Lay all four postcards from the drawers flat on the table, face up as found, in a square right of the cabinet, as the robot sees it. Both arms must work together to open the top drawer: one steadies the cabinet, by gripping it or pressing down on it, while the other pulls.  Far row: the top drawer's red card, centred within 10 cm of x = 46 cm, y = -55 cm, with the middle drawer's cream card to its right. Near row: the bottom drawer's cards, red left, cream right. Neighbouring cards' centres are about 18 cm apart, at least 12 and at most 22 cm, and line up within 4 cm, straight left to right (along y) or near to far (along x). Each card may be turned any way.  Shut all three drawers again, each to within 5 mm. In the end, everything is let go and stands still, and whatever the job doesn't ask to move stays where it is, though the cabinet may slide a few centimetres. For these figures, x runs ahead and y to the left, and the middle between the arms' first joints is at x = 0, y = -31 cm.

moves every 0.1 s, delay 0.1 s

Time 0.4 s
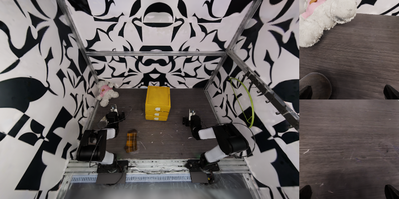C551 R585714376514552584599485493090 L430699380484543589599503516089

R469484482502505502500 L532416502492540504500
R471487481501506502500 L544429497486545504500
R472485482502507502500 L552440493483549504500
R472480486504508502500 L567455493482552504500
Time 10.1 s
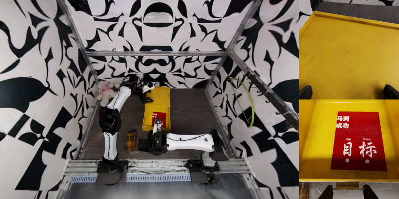C551 R510677328504565576600501493037 L504668394581557514516502401089

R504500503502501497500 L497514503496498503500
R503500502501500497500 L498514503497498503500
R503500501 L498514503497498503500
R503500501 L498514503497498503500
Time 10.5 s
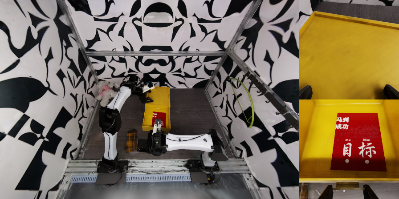C551 R510677328505564577600501492037 L504668394581557514516502401089

R502500501 L498514503497498503500
R502500501 L498514503496498503500
R502500501 L498514503496498503500
R502501501 L498514503497498503500
R502500501 L498514503496498503500
R502500501 L498514503497498503500
R502500500 L497514503497498503500
R502500500 L498514503497498503500
R502500496 L498514503497498503500
R501500492 L498514503496498503500
R501500493 L497514503497498503500
R502500494 L497514503497498503500
R503501495500500499517 L498514503497498503500
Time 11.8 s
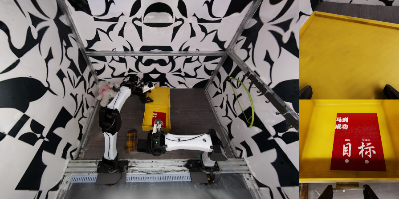C551 R510677328506564577600500492037 L504668394581557514516502401089

R503501495500500499517 L498514503497498503500
R500502494499500501511 L498514503497498503500
R494505493497500504500 L498514503497498503500
R493505493497500505500 L498514503497498503500
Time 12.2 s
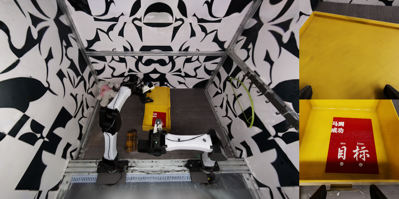C551 R513675328509561579600495492053 L504668394581557514516501401089

R493505493497500505500 L498514503497498503500
R493496490496500505500 L497514503497498503500
R494488487495500504500 L497514503497498503500
R495472491485501505500 L497514503497498503500
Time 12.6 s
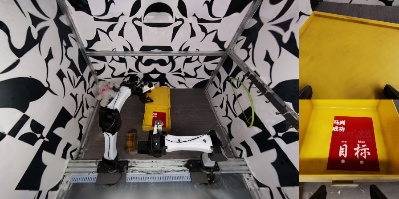C551 R512674327508561579600497492053 L504668394581557514516501401089

R498462496476502505500 L498514503497498503500
R500472517470502504500 L498514503497498503500
R504487537467501501500 L498514503497498503500
R504510548467497497508 L498514503497498503500
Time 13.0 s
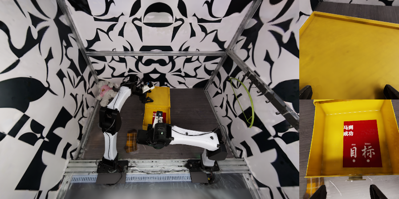C551 R509660329502574567599509488053 L504668394581557514516501401089

R496521549467493498508 L498514503497498503500
R491538529469490497505 L497514503497498503500
R489550512471490496500 L497514503497498503500
R491552497475491495500 L497514503497498503500
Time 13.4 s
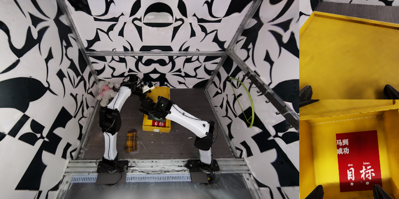C551 R511663347506588547598503482061 L504668394581557514516501401089

R489548491479493497500 L498514503497498503500
R492538493484495497500 L498514503497498503500
R493530496487497497500 L498514503497498503500
R494524499491498498500 L498514503497498503500
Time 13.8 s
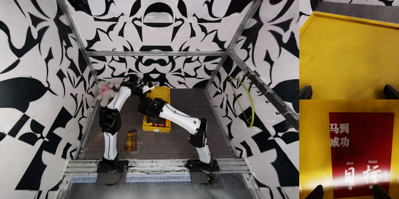C551 R510677346512595528599491489061 L504668394581557514516501401089

R496520500494499500500 L498514503497498503500
R497515499495499501500 L498514503497498503500
R497514499495499500500 L497514503497498503500
R495511498495499501500 L497514503497498503500
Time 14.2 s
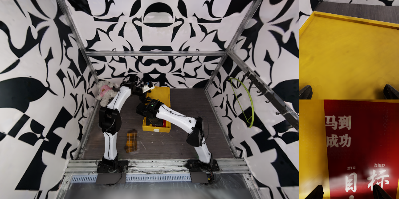C551 R510683345516596523599486490061 L504668394581557514516502401089

R494512496494499500500 L498514503497498503500
R494511496495499500500 L498514503497498503500
R495509497495499500500 L498514503497498503500
R496509498496499501500 L497514503497498503500
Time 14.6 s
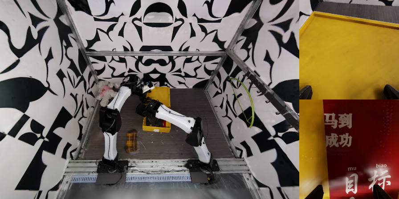C551 R510684345517596522598485490061 L504668394581557514516502401089

R496508498496499501500 L498514503497498503500
R496509499496500501500 L498514503497498503500
R496509499496500501500 L498514503497498503500
R496508498496500501500 L497514503497498503500
R496508497496499501500 L497514503497498502500
R496508498497499501500 L498514503497498503500
R496508498497499500500 L498514503497498503500
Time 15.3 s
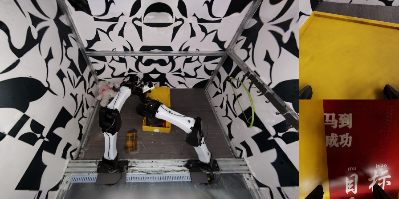C551 R510684345517596522598485490061 L504668394581557514516502401089

R496508498 L498514503497498503500
R496508498 L497514503497498503500
R496507499 L498514503497498503500
R497507500 L498514503497498503500
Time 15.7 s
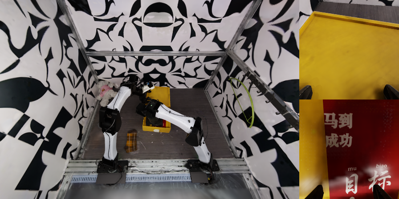C551 R510684345516596521598485490061 L504668394581557514516502401089

R497507500 L498514503497498503500
R497508500 L498514503497498503500
R497507499 L498514503497498503500
R497508499 L497514503497498503500
R502506498 L497514503497498503500
R507504497 L498514503497498503500
R511504496 L498514503497498503500
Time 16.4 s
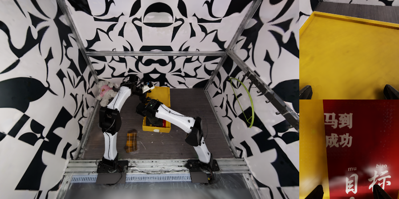C551 R510684345516596521598485490061 L504668394581557514516502401089

R515504495 L498514503497498503500
R519503496 L497514503497498503500
R522503496498500497500 L497514503497498503500
R525502496498500495500 L498514503497498503500
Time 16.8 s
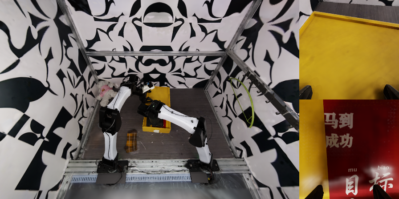C551 R510684344511597521599491491061 L504668394581557514516502401089

R529502496498500493500 L498514503497498503500
R528501497498500492500 L498514503497498503500
R527500498498500491500 L497514503497498503500
R527499498498500491500 L498514503497498503500
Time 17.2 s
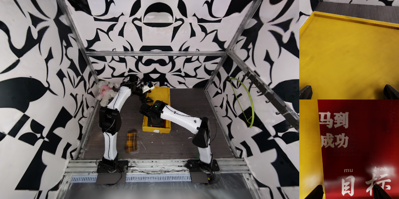C551 R511685344508598520599494491061 L504668394581557514516502401089

R528498499498500491500 L498514503497498503500
R530497499499500491500 L498514503497498503500
R530496499500501491500 L497514503497498503500
R530493498500501491500 L497514503497498503500
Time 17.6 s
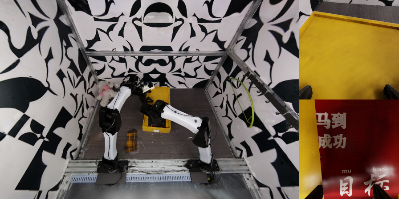C551 R512685344508598519599493492061 L504668394581557514516502401089

R529491499501500491500 L498514503497498503500
R530486499501500491500 L498514503497498503500
R531482499502500492500 L498514503497498503500
R531475499503501492500 L497514503497498503500
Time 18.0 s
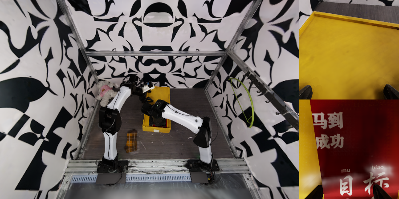C551 R514684344510598518599491492061 L504668394581557514516502401089

R530469500504501494500 L498514503497498503500
R529463502507501498500 L498514503497498503500
R531459502510500500500 L498514503497498503500
R532456501512500501484 L497514504497498503500
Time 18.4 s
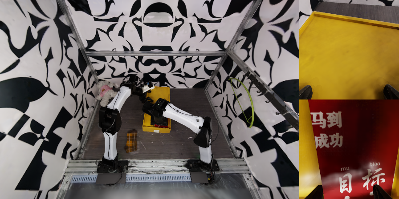C551 R517683344512598517599489492061 L504668394581557514516501401089

R532455500513500500484 L497514504497498503500
R536459500515501497479 L498514504497498503500
R540464500515501494487 L498514504497498503500
R543467499516502492482 L498514504497498503500
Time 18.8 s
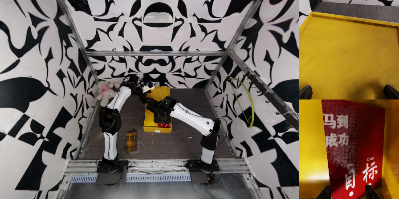C551 R520672344504597526600498492038 L504668394581557513515501401089

R547468499515502491488 L497513505497498503500
R550473499513503489486 L497514505497497503500
R552478498509503487492 L497514506497497503500
R540488498505502488493 L497514506497497503500
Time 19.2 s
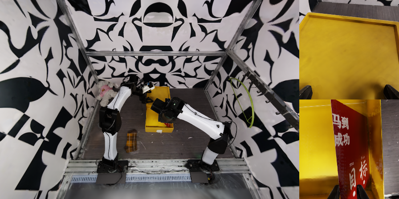C551 R527667343507594535599496491018 L504668394581557513515501401089

R522492502505501492500 L497514506497497503500
R512494504504501495494 L497514506497497503500
R507497505504501496495 L497514506497497503500
R504497505504501496488 L497514506497497503500
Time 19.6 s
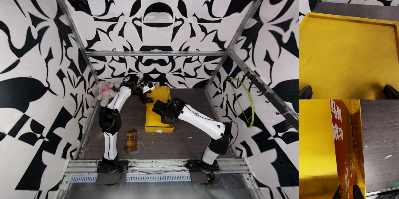C551 R532668342515593533599488491010 L504668394581557513515501401089

R502494506504501498491 L497514506497497503500
R501493504504502500500 L497514506497497503500
R499495504504502502500 L497514506497497503500
R499495504504502502500 L497513506497497503500
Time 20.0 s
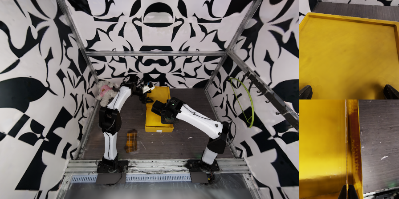C551 R533668342518592533598483492001 L504668394581557513515501401089

R500495504504503502500 L497513506497497503500
R500495504504503502500 L497513505497497503500
R500495504504503502500 L497513506497497503500
R500495504504502502500 L497513506497497503500
R501495504504502501500 L497514506497497503500
R501495504503502501500 L497513505497497503500
R501495503503502501500 L497513506497497503500
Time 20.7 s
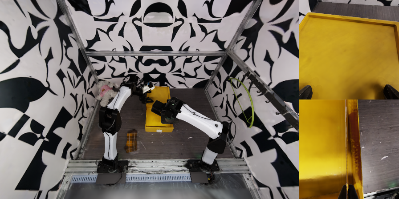C551 R533668343518592534598484491001 L504668394581557513515501401089

R501495502 L497513506497497503500
R501496502 L497513505497497503500
R502496501 L497513506497497503500
R502497500 L497513505497497503500
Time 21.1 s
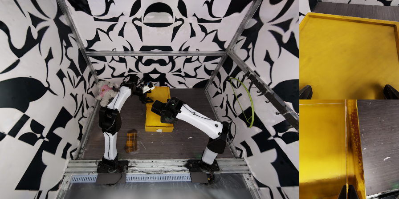C551 R532667344518592536598486488001 L504668394581557513515501401089

R502497499 L497513506497497503500
R502498499 L497514506497497503500
R502498498 L497513506497497503500
R502499498 L497513506497497503500
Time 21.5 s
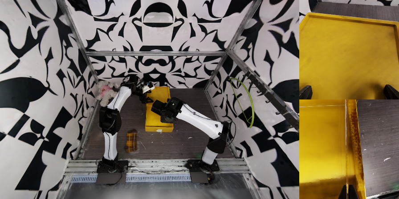C551 R532667344517592536598486488001 L504668394581557513515501401089

R502499498 L497513506497497503500
R502499499 L497513506497497503500
L497513506497497503500
L497513506497497503500
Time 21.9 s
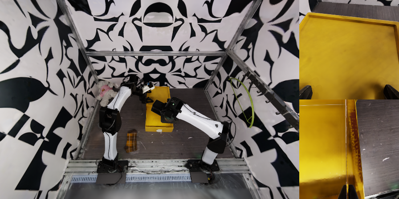C551 R532667344518592536598485489001 L504668394581557513515501401089

L497513506497497503500
R501489497504500505500 L497513506497497503500
R501478495509500509500 L497513506497497503500
R503458491515501514500 L497513505497497503500
R503446487520501517500 L497513506497497503500
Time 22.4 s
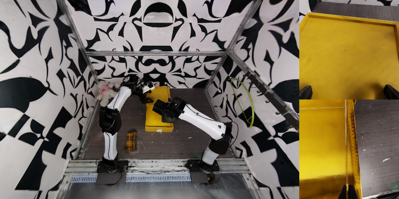C551 R533663343514591540599490489001 L504668394581557513515501401089

R506442487520502517500 L497513506497497503500
R510442490520504517500 L497513506497497503500
R520459495515504512500 L497513506497497503500
R527477497510504508500 L497513506497497503500
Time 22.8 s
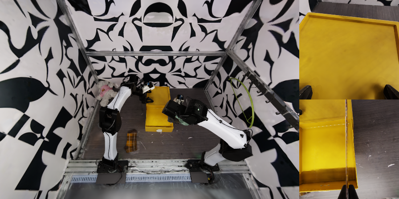C551 R536644338498582557599509491001 L504668394581557513515501401089

R520493500505503503500 L497514505497497503500
R507501502502502501500 L497513506497497503500
R497505505 L497513505497497503500
R494507506 L497513505497497503500
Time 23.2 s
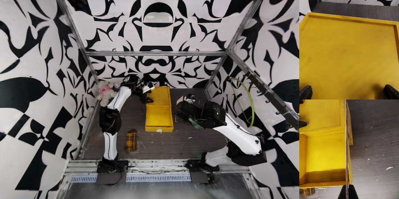C551 R543639336494578562598516490001 L504668394581557513515501401089

R494507506 L497513506497497503500
R494507506 L497513506497497503500
R495506505 L497513506497497503500
R496503503 L497513506497497503500
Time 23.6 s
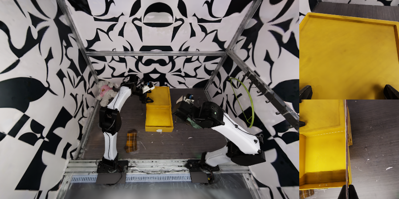C551 R542640336495579561598515489001 L504668394581557513515501401089

R498500502 L497513505497497503500
L497514505497497503500
L497513506497497503500
L497513506497497503500
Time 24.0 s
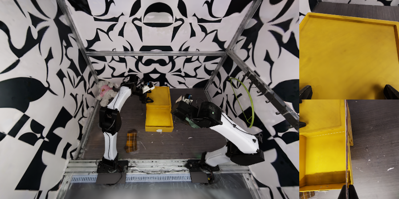C551 R541641337495578562598515489001 L504668394581557513515501401089

L497513506497497503500
R507500508501496497500 L497513506497497503500
R513500517503491494500 L497513506497497503500
R525499533505482487500 L497513506497497503500
R531496543507472484500 L497513506497497503500
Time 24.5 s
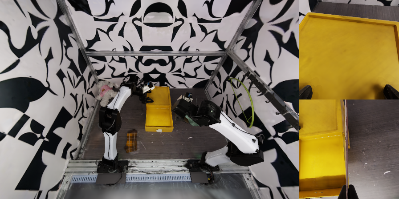C551 R545642342499578563599509490001 L504668394581557513515501401089

R532502550508464481500 L497513505497497503500
R527510552509458480500 L497513505497497503500
R516521548509453478500 L497514505497497503500
R507525547511451479500 L497513506497497503500
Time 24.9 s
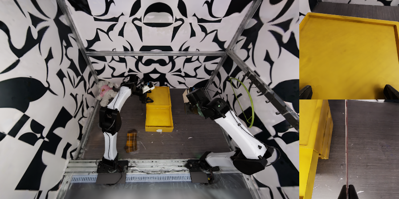C551 R563647357502577564599489510001 L504668394581557513515501401089

R501531544512449479500 L497513506497497503500
R501534545515449480500 L497513505497497503500
R502538545516450481500 L497513506497497503500
R502538546518451482500 L497513506497497503500
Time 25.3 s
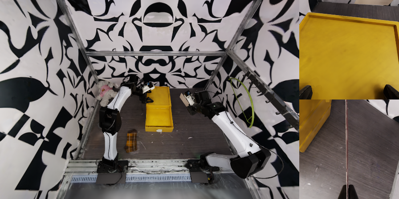C551 R571663368496577563586470542001 L504668394581557513515501401089

R501538548519452482500 L497513505497497503500
R501542549519452481500 L497513505497497503500
R502543549519453481500 L497513506497497503500
R504543548519453481500 L497513506497497503500
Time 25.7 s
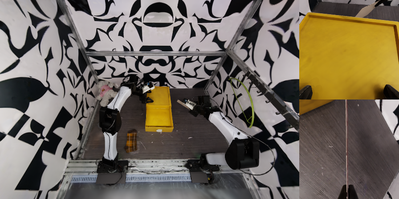C551 R580686381486576564552451570001 L504668394581557513515501401089

R503537546519456482500 L497513506497497503500
R502533541519458483500 L497513506497497503500
R496523530517466488500 L497513506497497503500
R492516521515474493500 L497513505497497503500
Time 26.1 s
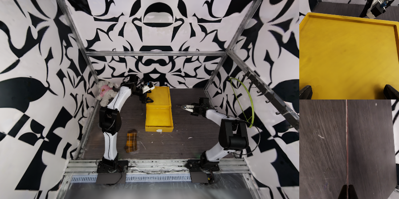C551 R586703391479575563519440578001 L504668394581557513515501401089

R488510513512482498500 L497513506497497503500
R486511508510487501500 L497513506497497503500
R487510502502489505528 L497513506497497503500
R489510497494489508528 L497513506497497503500
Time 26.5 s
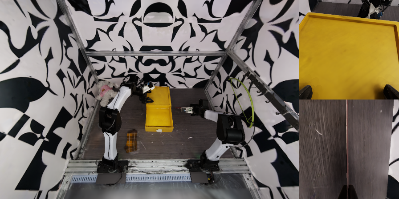C551 R586711396474570566501431573005 L504668394581557513515501401089

R490515490485487513521 L497513506497497503500
R489515487481486516500 L497513505497497503500
R487515480481486517500 L497513506497497503500
R483515471480487516500 L497513506497497503500
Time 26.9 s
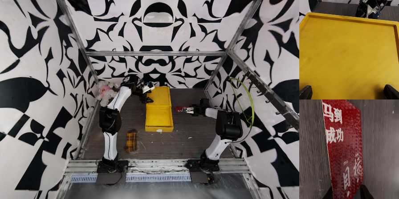C551 R588716396466575556500440580029 L504668394581557513515501401089

R482509466483489514505 L497514506497497503500
R483501466486491513505 L497513506497497503500
R484497475491494511500 L497513505497497503500
R486494484495495509500 L497513506497497503500
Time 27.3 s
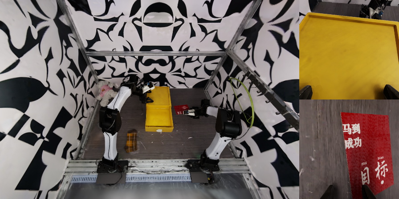C551 R587721388457581541499455589034 L504668394581557513515501401089

R486491491498496508500 L497513506497497503500
R487491494499496508500 L497513506497497503500
R487490495500496507500 L497513506497497503500
R487490496500496507500 L497513505497497503500
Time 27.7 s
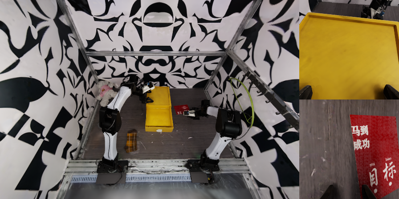C551 R587721386456581537499458591034 L504668394581557513515501401089

R489490497501497506500 L497513506497497503500
R492491499501498505500 L497513505497497503500
R494492501502498503500 L497513505497497503500
R497495501 L497513506497497503500
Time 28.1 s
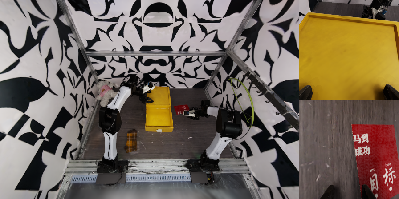C551 R584720385451579536499458591034 L504668394581557513515501401089

R499498502 L497513505497497503500
R500499502 L497514506497497503500
R501499502 L497513506497497503500
R501499502 L497513505497497503500
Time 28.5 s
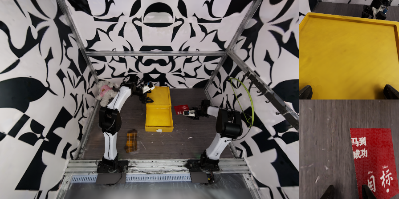C551 R584719385449578537498457590034 L504668394581557513515501401089

R501500501 L497513505497497503500
R501500502 L497514505497497503500
L497513506497497503500
L497513506497497503500
L497513505497497503500
L497513505497497503500
L497513506497497503500
R503489497 L497513506497497503500
R505477496 L497513505497497503500
R499464484499506502500 L497513506497497503500
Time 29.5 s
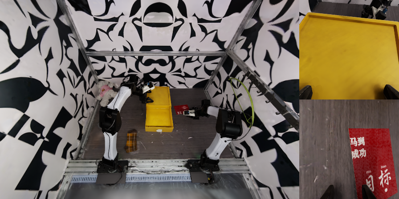C551 R584717385449578537498457590034 L504668394581557513515501401089

R492458472499513505500 L497513506497497503500
R478465450497524510509 L497513506497497503500
R467476435494532515509 L497513505497497503500
R460483431493537518510 L497513506497497503500
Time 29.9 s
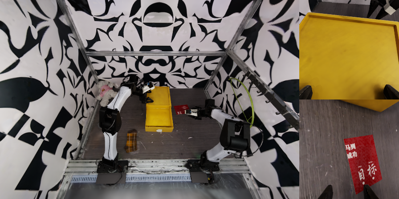C551 R581703375451575545511454588040 L504668394581557513515501401089

R460480439494541519505 L497513506497497503500
R464478444495545519508 L497513506497497503500
R468479445494548520506 L497513506497497503500
R472483444492552521509 L497513505497497503500
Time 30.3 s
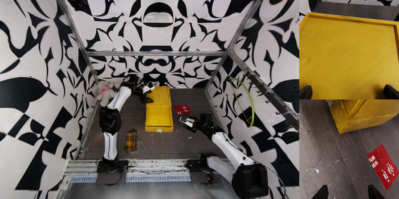C551 R563693350454567558542458581050 L504668394581557513515501401089

R478489444489556521506 L497513506497497503500
R479492450488564521510 L497513506497497503500
R476482453492572522507 L497513506497497503500
R459467463500571521500 L497513506497497503500
